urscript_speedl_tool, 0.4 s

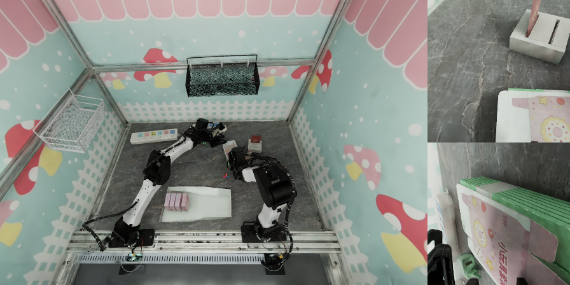R 86 869 563, -16 57 81, 10 82 -56, 25. L 39 854 666, 84 48 25, 27 2 -96, 34. Camera 922, -2 80 60, 100 2 0

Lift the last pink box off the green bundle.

speedl(in_tool([-0.001, 0.000, 0.000, 0.00, -0.01, -0.01]), a=5) # right
rq_move(184) # right
speedl(in_tool([-0.025, -0.001, 0.017, -0.01, -0.01, -0.02]), a=5) # left
rq_move(161) # left
